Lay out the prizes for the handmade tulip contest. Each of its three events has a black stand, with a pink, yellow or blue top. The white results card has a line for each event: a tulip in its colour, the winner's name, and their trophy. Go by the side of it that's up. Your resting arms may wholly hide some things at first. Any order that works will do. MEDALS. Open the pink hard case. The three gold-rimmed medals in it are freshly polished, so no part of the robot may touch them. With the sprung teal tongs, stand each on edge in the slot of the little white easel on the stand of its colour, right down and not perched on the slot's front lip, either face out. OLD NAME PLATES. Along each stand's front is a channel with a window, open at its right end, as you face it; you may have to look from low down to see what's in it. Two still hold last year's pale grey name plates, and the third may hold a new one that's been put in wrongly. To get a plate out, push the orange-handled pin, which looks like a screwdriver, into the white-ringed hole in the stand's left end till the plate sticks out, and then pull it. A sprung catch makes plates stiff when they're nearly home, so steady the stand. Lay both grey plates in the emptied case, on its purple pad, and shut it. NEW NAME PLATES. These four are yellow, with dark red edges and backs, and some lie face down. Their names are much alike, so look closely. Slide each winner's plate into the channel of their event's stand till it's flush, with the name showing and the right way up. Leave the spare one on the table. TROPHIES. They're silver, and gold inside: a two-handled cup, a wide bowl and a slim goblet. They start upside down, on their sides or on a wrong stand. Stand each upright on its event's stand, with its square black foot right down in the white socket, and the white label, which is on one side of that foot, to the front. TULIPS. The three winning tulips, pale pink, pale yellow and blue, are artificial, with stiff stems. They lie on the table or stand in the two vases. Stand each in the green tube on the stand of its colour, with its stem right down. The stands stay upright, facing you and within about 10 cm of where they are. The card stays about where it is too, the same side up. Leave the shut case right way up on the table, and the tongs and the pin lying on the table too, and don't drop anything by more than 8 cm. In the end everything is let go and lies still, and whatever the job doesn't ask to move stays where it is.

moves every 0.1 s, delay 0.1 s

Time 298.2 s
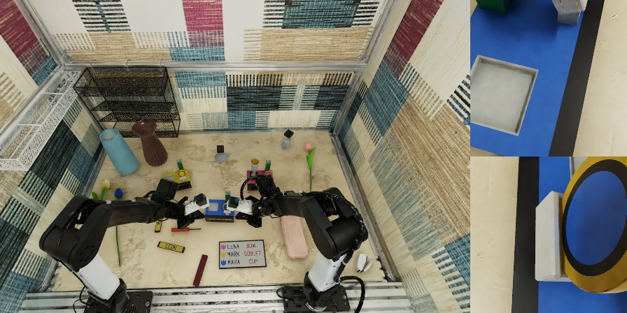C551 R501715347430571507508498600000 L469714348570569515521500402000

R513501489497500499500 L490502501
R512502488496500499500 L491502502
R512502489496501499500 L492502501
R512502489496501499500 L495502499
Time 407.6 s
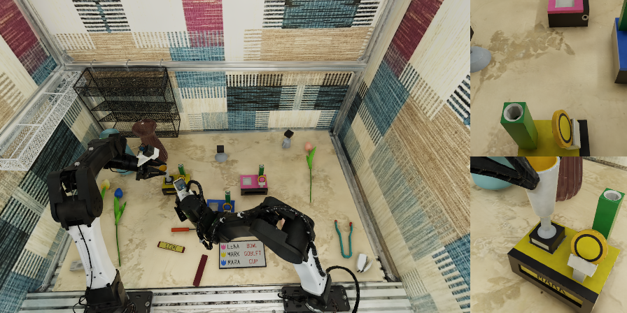C551 R450692361445535576581501558031 L433686384587548512509509401035

L500498493
L500498492
L500498492
L501498492
L501498492
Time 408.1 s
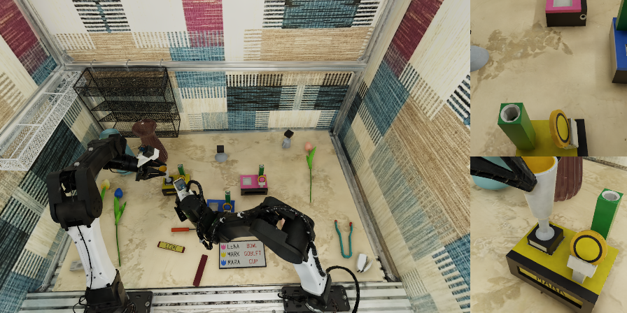C551 R450692361445535576581501558031 L434686383587548512509508401035

L501498493
L500497495
L500498496
L501497496
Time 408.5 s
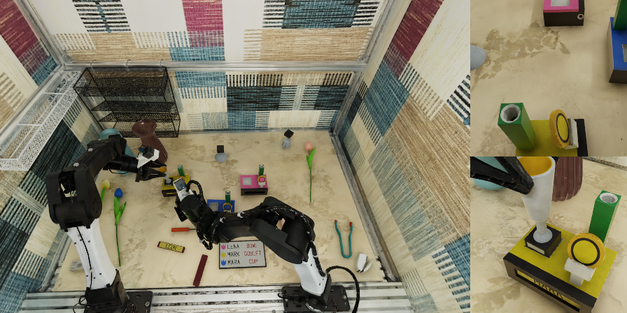C551 R450692361445535576581501558031 L434686382587548512509508401035

L501497496
L501498496
L500498497
L500498498
L500498498
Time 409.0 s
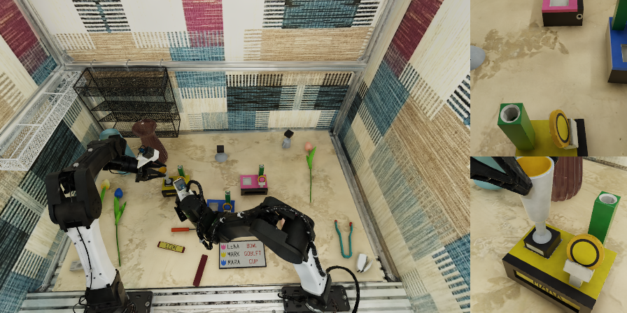C551 R450692361445535576581501558031 L434686382587548512509508401035

L500498498
L500498498
L501498499
L500498499
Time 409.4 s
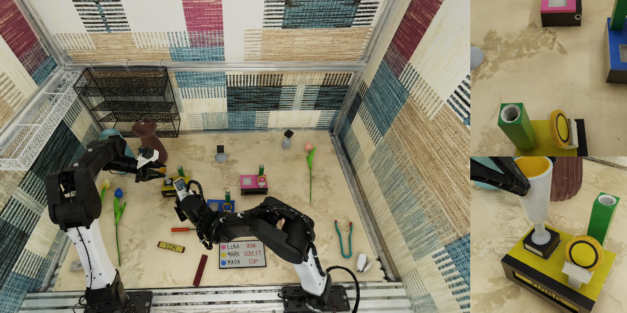C551 R450692361445535576581501558031 L434686381587548511509508401035

hold
hold
L501498501
L501498501
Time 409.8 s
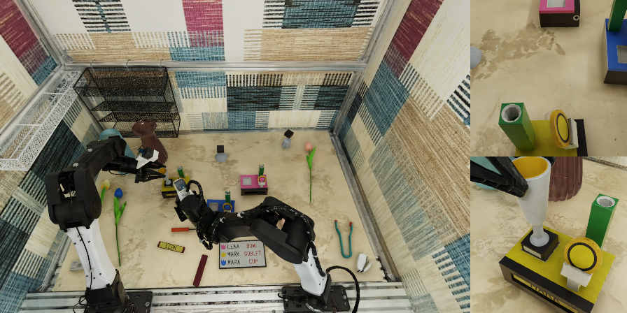C551 R450692361445535576581501558031 L434686381587548511509507401035

L500498502
L500499502
L501499502
L500499502499500500490
L500499503496500500490
L500499504495500500490
L501499508495500500490
L501499510499500499526
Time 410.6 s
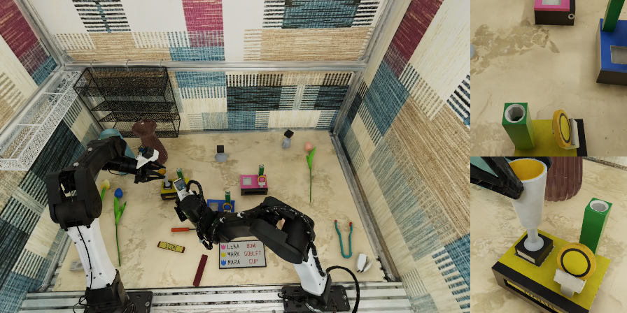C551 R450692361445535576581501558031 L433686380587549508509500400035

L501498509501500499526
L500498509503500499523
L501494513507501498500
L502491515510501498500
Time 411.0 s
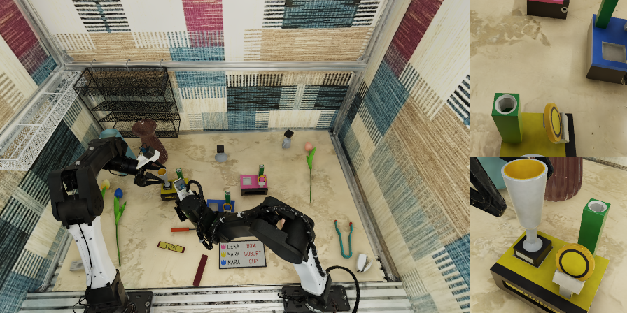C551 R450692361445535576581501558031 L433688378586551504510491401060

L502491517511501498500
L495482514511500498500
L489475510510500498500
L486470504507500497500
